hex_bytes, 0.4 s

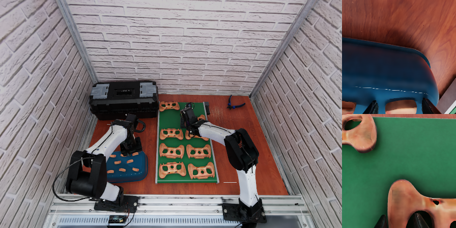R 134 839 589, -3 70 72, 100 -1 5, 30. L -162 818 353, 9 99 -4, 95 -8 30, 45. Camera 900, 3 80 60, 100 -4 0

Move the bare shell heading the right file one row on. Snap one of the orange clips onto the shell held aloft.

8068077FD7FF80C806AED800800800800800800883
